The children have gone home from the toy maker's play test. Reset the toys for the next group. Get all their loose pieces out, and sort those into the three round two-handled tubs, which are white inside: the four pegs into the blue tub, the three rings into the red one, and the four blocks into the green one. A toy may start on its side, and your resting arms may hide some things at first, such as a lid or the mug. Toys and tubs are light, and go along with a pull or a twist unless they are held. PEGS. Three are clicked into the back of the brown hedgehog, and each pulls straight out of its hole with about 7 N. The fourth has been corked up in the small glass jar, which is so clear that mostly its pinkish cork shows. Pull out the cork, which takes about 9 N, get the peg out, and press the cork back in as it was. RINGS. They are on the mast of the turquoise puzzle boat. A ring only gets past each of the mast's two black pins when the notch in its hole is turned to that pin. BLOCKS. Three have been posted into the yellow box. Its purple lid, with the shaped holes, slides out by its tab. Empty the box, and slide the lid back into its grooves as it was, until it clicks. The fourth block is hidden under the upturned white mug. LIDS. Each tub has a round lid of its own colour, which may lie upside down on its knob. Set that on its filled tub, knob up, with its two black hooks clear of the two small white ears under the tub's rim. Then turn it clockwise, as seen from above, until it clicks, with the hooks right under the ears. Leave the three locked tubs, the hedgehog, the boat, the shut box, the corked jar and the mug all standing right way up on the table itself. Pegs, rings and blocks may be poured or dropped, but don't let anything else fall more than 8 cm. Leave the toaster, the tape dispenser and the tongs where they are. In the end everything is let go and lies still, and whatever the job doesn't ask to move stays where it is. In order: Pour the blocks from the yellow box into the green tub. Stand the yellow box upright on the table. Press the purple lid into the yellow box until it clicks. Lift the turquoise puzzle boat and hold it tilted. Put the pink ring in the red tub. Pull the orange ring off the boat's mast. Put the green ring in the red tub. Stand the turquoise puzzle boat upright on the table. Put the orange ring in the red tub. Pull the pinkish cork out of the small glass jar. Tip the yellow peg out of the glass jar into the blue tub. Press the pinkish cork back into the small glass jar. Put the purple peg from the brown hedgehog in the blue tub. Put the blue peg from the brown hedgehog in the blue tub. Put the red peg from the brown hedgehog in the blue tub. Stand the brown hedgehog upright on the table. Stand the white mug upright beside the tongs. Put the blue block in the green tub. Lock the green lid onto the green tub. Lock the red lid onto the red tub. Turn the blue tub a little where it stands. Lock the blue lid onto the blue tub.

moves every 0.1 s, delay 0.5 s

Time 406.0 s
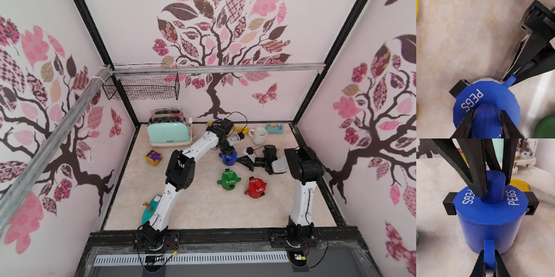C550 R546712386408530524525501597010 L534703391545587519543498410028

L499503498
L499503498
L499503498
R500500499500499501525 L499503498499500500521
R500500499500499501525 L500503498499500500521
R500501501500501500519 L499501499498497500519
R502503505499504499500 L500494505498491499500
R503504507499505498500 L499492507499490498500
R503505506498505498500 L499492507499490498500
R507500503498504498500 L496485506499490498500
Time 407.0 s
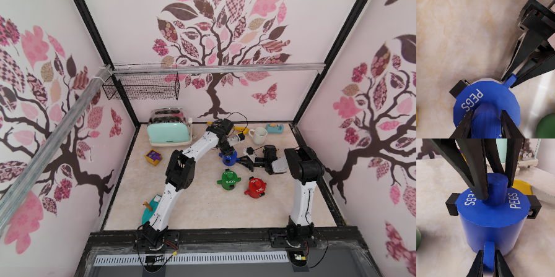C550 R545711385406528520521500598033 L534705389545588516535499406047

R511493499499502499500 L493478505500491498500
R516486496 L490469502501492498500
R520479493 L487463499501493499500
R520480494500501500500 L486459500502493498500
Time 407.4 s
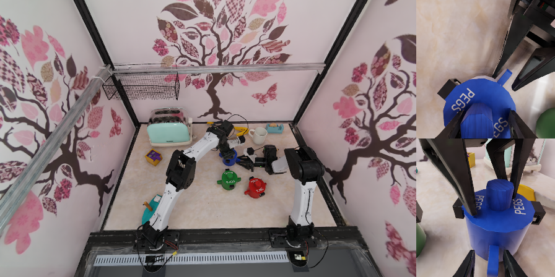C550 R545710385406527521521499598033 L534706388545588515534498406048

R516485493498500500500 L486454502503493497500
R508494492497499500500 L488458503503494497500
R504499492496499500500 L491465504503494497500
R503499494 L493472503503494497500
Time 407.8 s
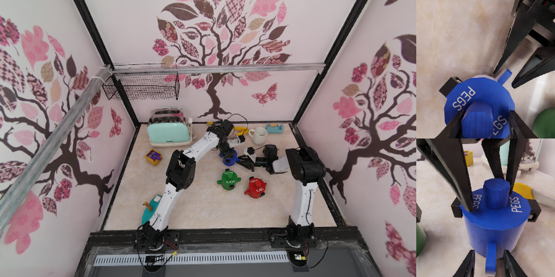C550 R548708385407528523523499597033 L533705387544589514536497407048

R503497495 L493477502502495497500
R503496496 L494477502502495497500
R503496497 L494477502502495497500
R503496497 L494480502502495498500
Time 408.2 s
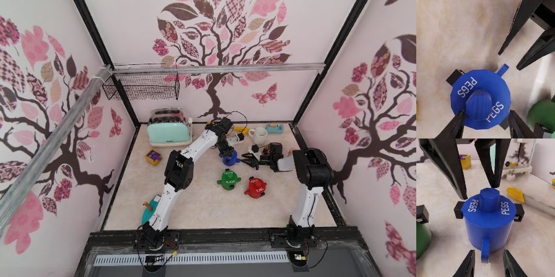C550 R551704385407529523524500597033 L532699387544589515537497407048

R502498498 L496487502501496498500
R501500498 L497497501
L499505500
L500507500
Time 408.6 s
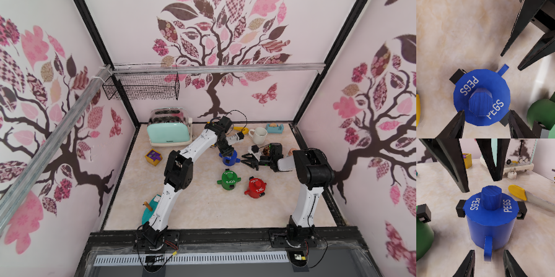C550 R551704384407529523524501597033 L531697388545588516538498408048

L500505500
L501505500
L500505500
L500504501
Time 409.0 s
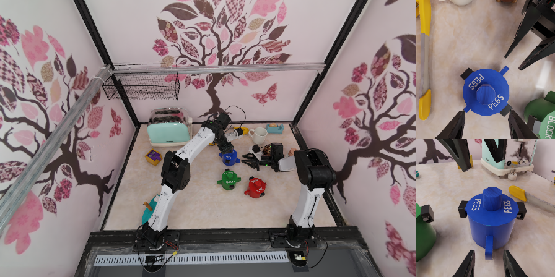C550 R552704383407529522524501597033 L530692388546587519541498409048

L501503501
L501502501
L501502501
L501502501
L501502501
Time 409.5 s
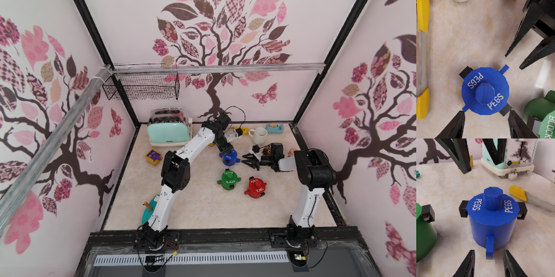C550 R552704383407529522524501597033 L530692388546587519542498409048

L501502501
L501502501
L501502501
L501502501
L501502501
L501502501
R504491499501501499500 L491496500500498499500
R508482498501502498500 L482490500501496497500
R513471492501504496500 L465479498501492495500
R516464488500505495500 L452459498504490492500
R518466480497506494500 L446437500509488488500
R519471475495506494500 L444429500511487486500
R520477466492506493500 L444434497510487486500
R520480459491507493500 L444443495509488487500
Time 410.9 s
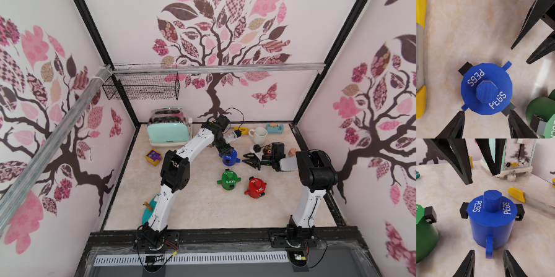C550 R554699383407529524525499597033 L525698387543589517545495411048

R519486450490507493500 L444450494507488488500
R518491443490507494500 L445451493507489489500
R514502445489506495500 L452455493507491491500
R510510448489505496500 L459459491507492492500
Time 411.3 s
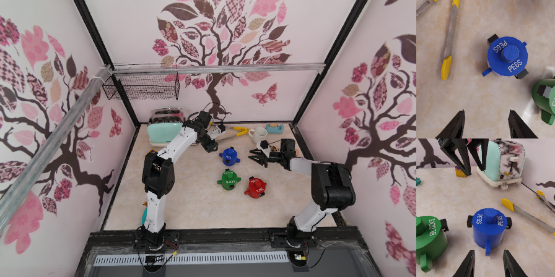C550 R560683377410532531530494595033 L505682389547583531558498418048

R506516460489504497500 L472469488505495494500
R504517470490503498500 L481477487503497495500
R502513483492502499500 L492484488501500496500
R501511492493501499500 L499489489500501497500
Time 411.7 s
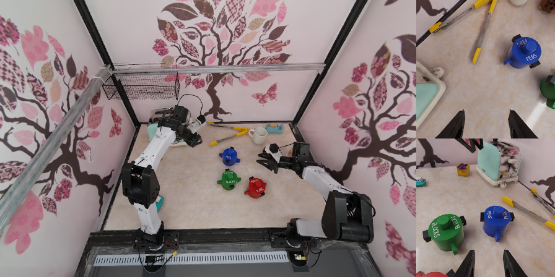C550 R566674361415536537537493592033 L484669391547576544570498429048

R501508496495501499500 L502490489500502497500
R501507498496501499500 L503490490501502498500
R501506499497501499500 L503489490502502498500
R501506499497501499500 L503489491502502498500
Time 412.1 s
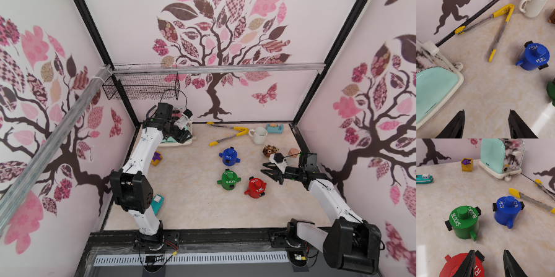C550 R567676351416540538540497592033 L475663391546573551575499434048

R501505499497501499500 L503490491502502498500
R501504499 L502492494
R500503500 L501497496
hold
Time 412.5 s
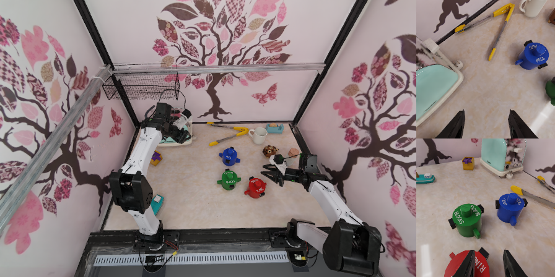C550 R567677350416540537540499592033 L475663390547573550575497434048

L500503500
L500502501
hold
hold
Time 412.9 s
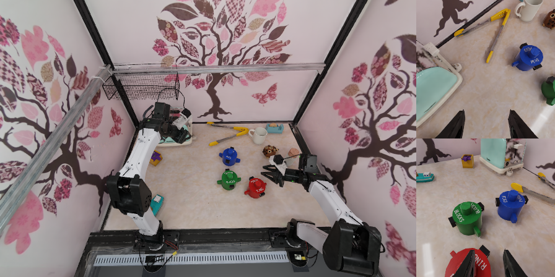C550 R568678350417542537541501591033 L476659388549571551574497432048

hold
hold
hold
hold
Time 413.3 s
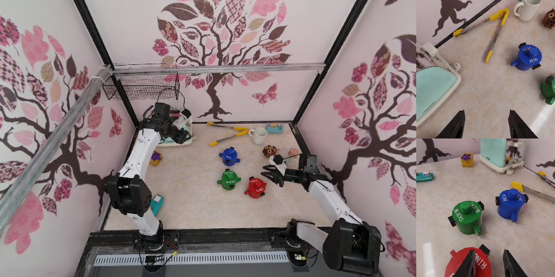C550 R568678350417542537541501591033 L476660388549571550574497432048

hold
hold
hold
hold
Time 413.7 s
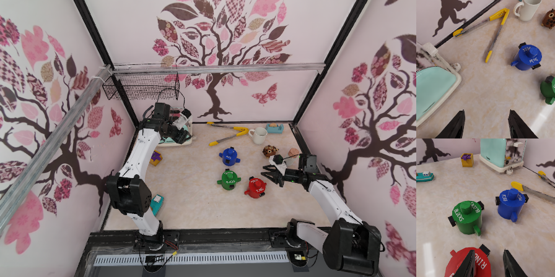C550 R568678350417542537541501591033 L476660388549571550574497432048

hold
hold
hold
hold
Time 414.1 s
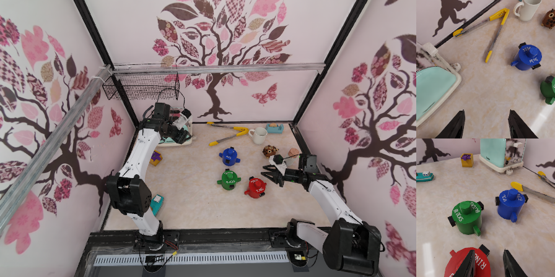C550 R568678350417542537541501591034 L476660388549571550574497432048

done
